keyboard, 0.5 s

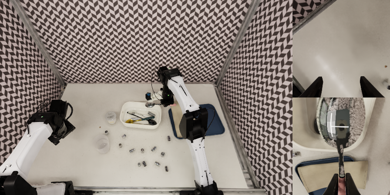R 99 748 563, -3 100 6, -1 -6 100, 10. L -423 724 364, -32 92 22, 60 1 80, 59. Camera 877, -1 77 64, 100 1 0

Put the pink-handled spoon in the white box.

R> a92 f44 s12 i1 e3 j1 x10
